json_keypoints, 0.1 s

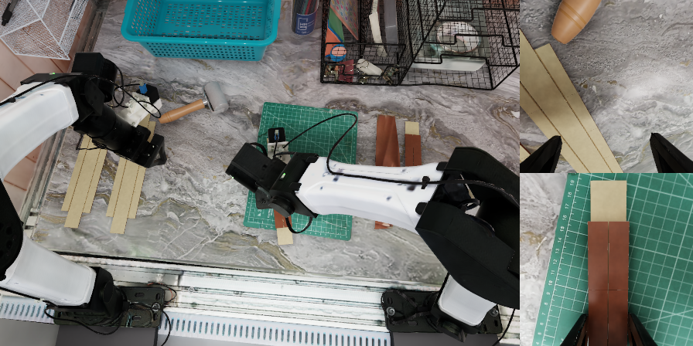R 237 -14 18, 37 4 -93, 11 -99 0, 34. L 302 270 54, 6 -18 -98, -42 -90 14, 85. Camera -1 -3 721, 36 4 -93, 2 -100 -4
{"right": {"points": [193.1, -18.9, 129.4, 234.6, 12.8, 18.1, 240.3, -40.9, 18.0]}, "left": {"points": [294.8, 291.7, 172.1, 279.4, 222.6, 61.9, 323.9, 317.0, 46.9]}}

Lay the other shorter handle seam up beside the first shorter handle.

{"right": {"points": [191.9, -21.4, 127.3, 233.3, -8.6, 15.0, 235.4, -28.5, 15.3]}, "left": {"points": [272.5, 298.0, 186.3, 269.4, 239.6, 68.7, 289.1, 344.4, 64.6]}}
